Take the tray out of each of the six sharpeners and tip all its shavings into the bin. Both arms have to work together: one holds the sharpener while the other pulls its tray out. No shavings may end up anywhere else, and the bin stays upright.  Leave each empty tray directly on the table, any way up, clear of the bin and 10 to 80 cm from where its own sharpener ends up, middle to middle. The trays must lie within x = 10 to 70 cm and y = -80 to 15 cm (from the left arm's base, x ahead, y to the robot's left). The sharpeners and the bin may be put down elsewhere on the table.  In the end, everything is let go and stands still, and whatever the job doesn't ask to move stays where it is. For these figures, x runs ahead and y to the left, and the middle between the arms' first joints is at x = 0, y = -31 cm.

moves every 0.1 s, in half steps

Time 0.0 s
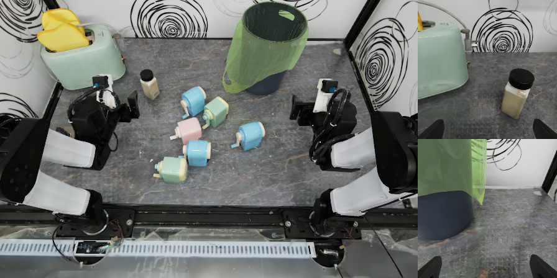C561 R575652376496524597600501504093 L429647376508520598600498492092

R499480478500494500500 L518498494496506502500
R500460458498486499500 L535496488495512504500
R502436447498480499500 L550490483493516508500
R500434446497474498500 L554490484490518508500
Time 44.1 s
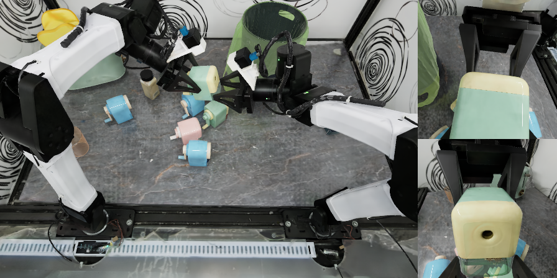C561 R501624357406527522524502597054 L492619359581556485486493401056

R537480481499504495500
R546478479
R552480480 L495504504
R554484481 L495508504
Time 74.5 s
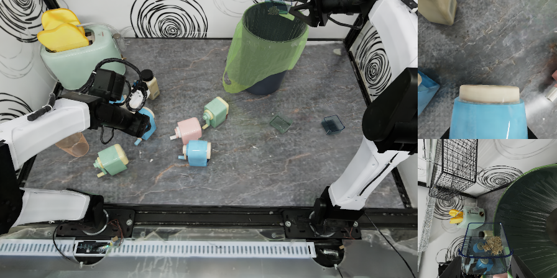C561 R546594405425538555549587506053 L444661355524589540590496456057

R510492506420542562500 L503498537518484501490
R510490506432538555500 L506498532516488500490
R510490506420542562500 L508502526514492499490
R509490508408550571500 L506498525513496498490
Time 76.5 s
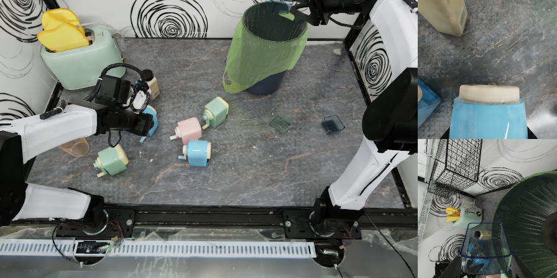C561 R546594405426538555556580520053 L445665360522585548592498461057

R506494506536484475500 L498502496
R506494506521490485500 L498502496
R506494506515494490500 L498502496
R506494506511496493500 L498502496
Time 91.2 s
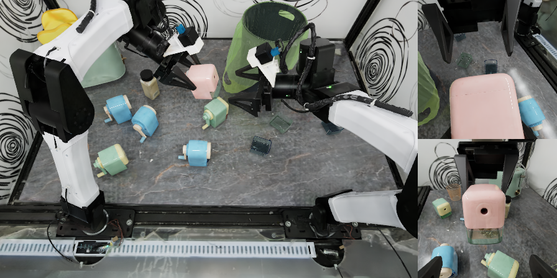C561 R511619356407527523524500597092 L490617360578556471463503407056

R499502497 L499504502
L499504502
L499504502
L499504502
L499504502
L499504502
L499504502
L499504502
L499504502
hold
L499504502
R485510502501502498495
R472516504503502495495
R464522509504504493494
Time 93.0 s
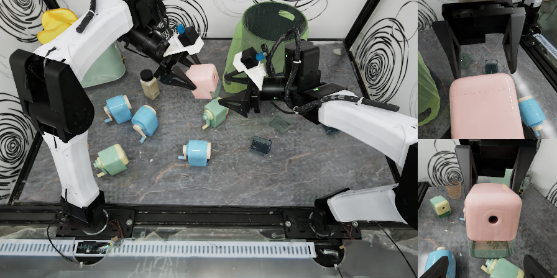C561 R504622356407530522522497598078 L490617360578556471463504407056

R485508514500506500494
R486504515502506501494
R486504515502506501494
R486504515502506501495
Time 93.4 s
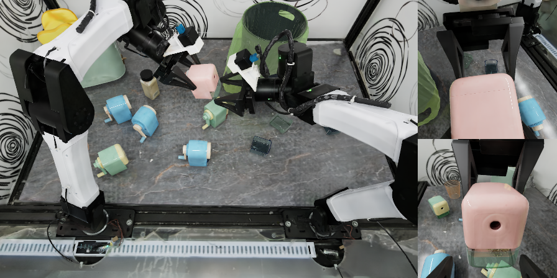C561 R502623356407530522522497598071 L490617360578556471463504407056

R490502513500506500500
R497498512502506501500
R500494512501506503500
R500494512501506503500
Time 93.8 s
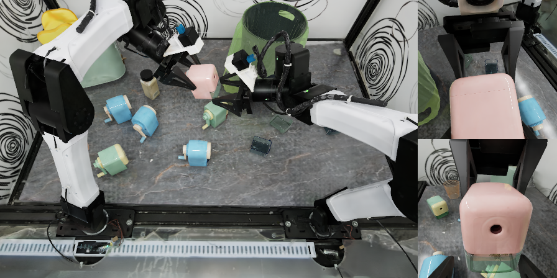C561 R501624357407530522522497597069 L490617360578556472463504407056

R501496510
R501498510
R500498507
R501500505
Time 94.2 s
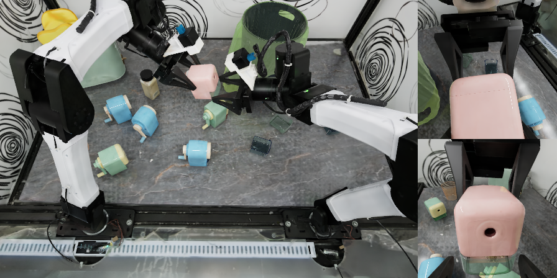C561 R501623358408529524524497597069 L490617360578556471463503407056

hold
hold
hold
hold
R501502498500500500495
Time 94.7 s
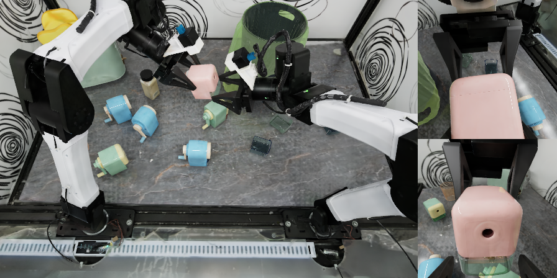C561 R501623358408529525525497597068 L490617360578556471463503407056

R501502498500500500495
R501502498500500500494
R501502498498500499494
R501502498498500499494
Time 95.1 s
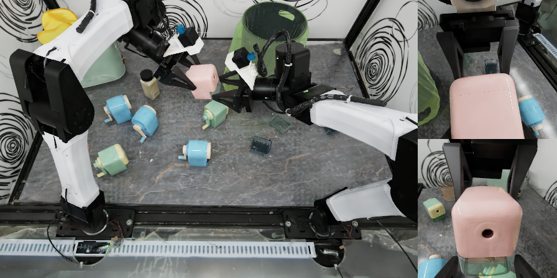C561 R501623358408529525525497597060 L490617360578556471463503407056

R501502498498500499494
R501502498498500499494
R501502498498500499494
R501502498498500499494
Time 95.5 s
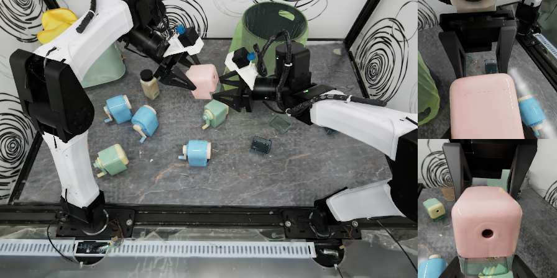C561 R501623358408529525525497597054 L490617360578556471463503407056

R501502498498500499495
R501502498498500499495
R501502498498500499507
hold
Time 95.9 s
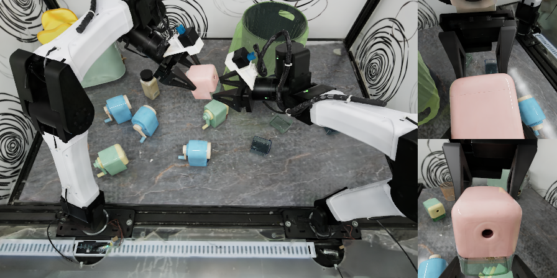C561 R501623358408529525525497597054 L490617360578556471463503407056

hold
hold
R506494494499502497500
R513488489
R525482485500504496500
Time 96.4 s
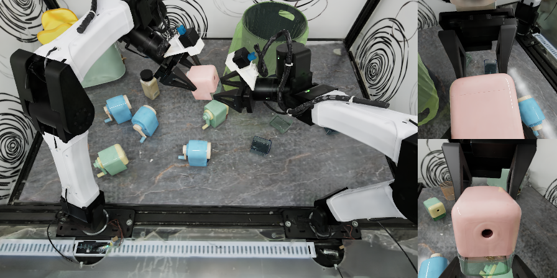C561 R501623357408530525526498597054 L491617360577556471463503407056

R533478480502504497500
R539476482
R545476483 L499500506
R547478484 L496502507
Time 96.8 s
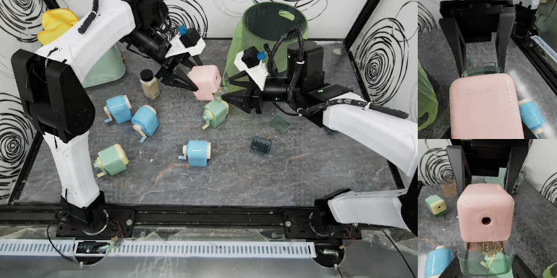C561 R507621355409533527528498596054 L492616359578555470462504408056

R549480485 L494504506
R553480483 L492504505
R554480481 L493504503
R563470485503498502500 L496502500
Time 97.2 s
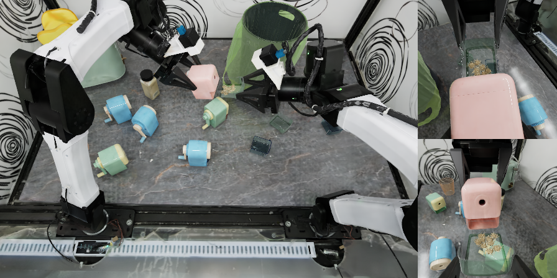C561 R517619354410533530531499595054 L490617360577557472463505407056

R567460487501496503500 L503498495
R544462489502494504500 L507496492
R529442510501498505500 L504500498494494499490
R518434528498502508500 L500506504496488500490
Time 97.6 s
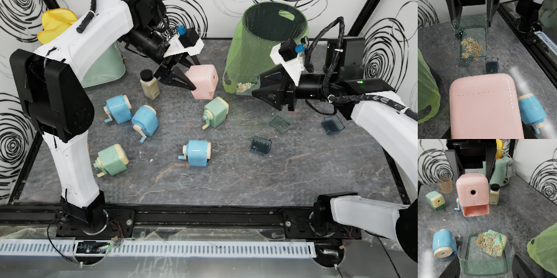C561 R525617355412535531534503594054 L490618360577557472464504407056

R524422550494508510500 L498512511496482500490
R519442542495508509500 L498502511501486498490
R518448544489510510500 L495496520505480499490
R519446546485512510500 L490498529507472500490
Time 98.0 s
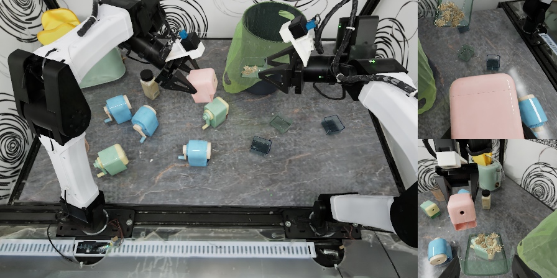C561 R529608362413534535540508591054 L490622361578558476472497404056

R526432565485516510500 L485508533505466503490
R518444548490512508500 L490502532506474501490
R519454549489512507500 L490506543508468502490
R523458554486516508500 L488516551508460502490
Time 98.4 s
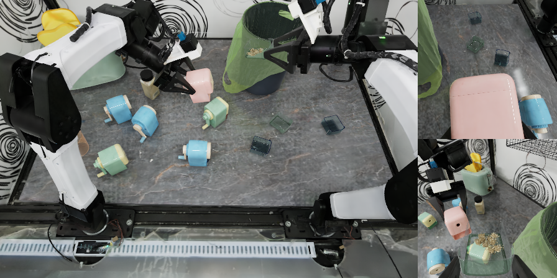C561 R532601370414534539546516587054 L487626364578560485487493401056

R533454576483520508500 L478526555506450506490
R537456581483524508500 L478524564508444507490
R537464581483524508500 L479518574510442506490
R537472581483524508500 L479518576512440507490
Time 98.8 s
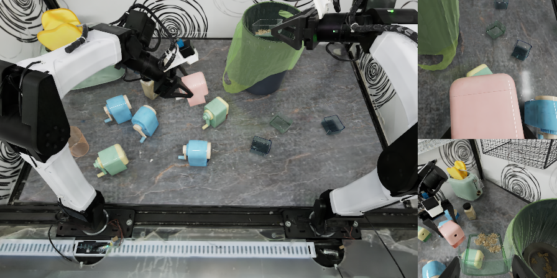C561 R537596383418535545555526579054 L483635369575566502512489401056

R540478585483522508500 L478518578512440507490
R540484588484522507500 L477516580513438506490
R540488588484522507500 L477514580515438507490
R539490587484522507500 L478510578515440507490
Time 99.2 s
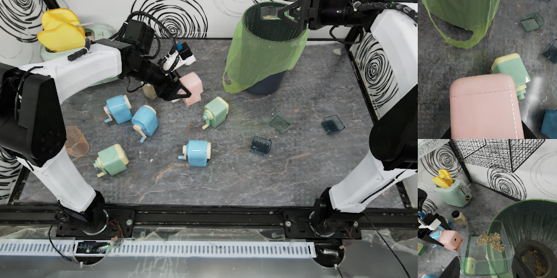C561 R543595396422538550562536570054 L479643376566572520540488409056

R534490575487520506500 L481506573516440508490
R531488565490518505500 L484504570516440508490
R522490541459530529500 L487512564516440508490
R513488524430542554500 L485518563515440507490
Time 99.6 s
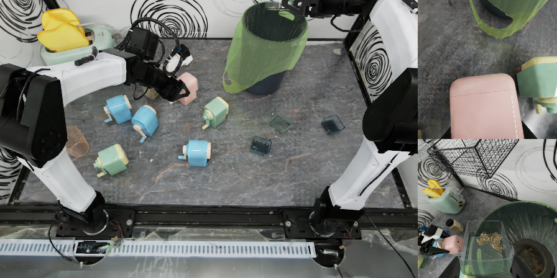C561 R546595404425540553567550556054 L476650381553577535564491424056

R509488512410552572500 L485524559515440507490
R507488511408554575500 L489528552515444507490
R508486514423546566500 L495528544515454507490
R506486513418548570500 L499524537514462504490
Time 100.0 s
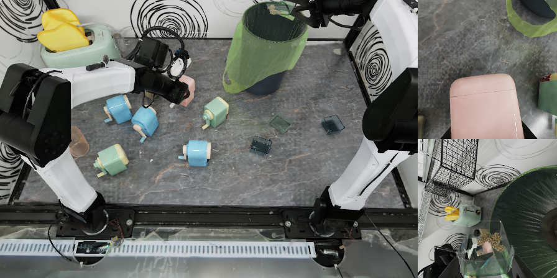C561 R546595404426540554552585509054 L474656384539580545580495440056

R506486513410552574500 L497516536515470502490
R506486513431542559500 L500504535516478500490
R506486513424544564500 L502502532517486499490
R506486513414550572500 L504502528517490499490
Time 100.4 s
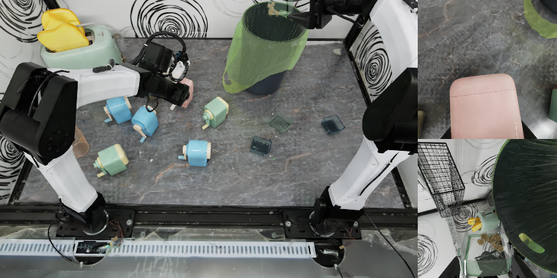C561 R546595404426539554525591469054 L473659385534581549585496447056

R506486513401558583500 L505506526515494498490
R506484513392562589500 L508508526515496498490
R506484513423546566500 L508508526515496498490
R506484513456528541500 L506506525515496498490
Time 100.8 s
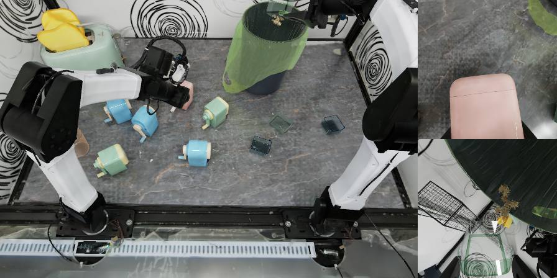C561 R546595404426539555477562425054 L473662385534580549586496448056

R506484513483514520500 L508500526515496498490
R506484513497508510500 L506496525514496499490
R506484513537486478500 L505496522514496499490
R506484513574466451500 L506494520513496501490
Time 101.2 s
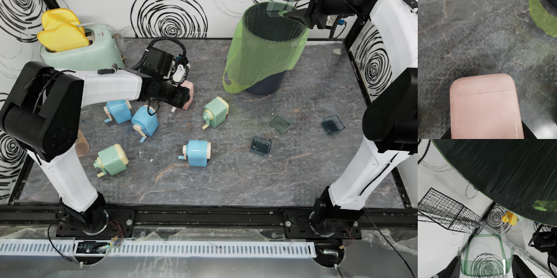C561 R546594404426539555475560424054 L473662386534580550586496449056

R506484513605450428500 L506494520512498500490
R504486512620442414500 L505494519512498500490
R503486514628436409500 L506494518512498500490
R503486514632434405500 L503494514510498499490
